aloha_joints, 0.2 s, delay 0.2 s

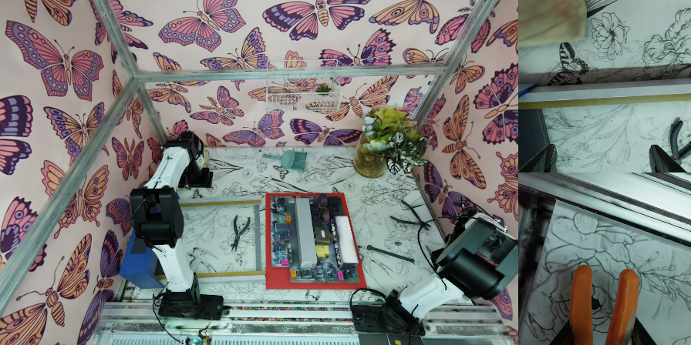R joints -45 95 58 -60 16 114, 140 -508 42, -28 -9 -96, -36 93 1, 43. L joints 5 107 94 -69 0 2, 380 336 132, 13 1 -99, 5 -100 0, 74. Camera -154 45 885, 63 7 -77, 7 -100 -4
[0.086, 1.875, 1.642, -1.212, 0.006, 0.037, 0.77, -0.792, 1.666, 1.006, -1.040, 0.271, 1.992, 0.45]

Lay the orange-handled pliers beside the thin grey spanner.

[0.086, 1.875, 1.642, -1.212, 0.006, 0.037, 0.77, -0.804, 1.694, 0.968, -0.987, 0.290, 2.013, 0.00]
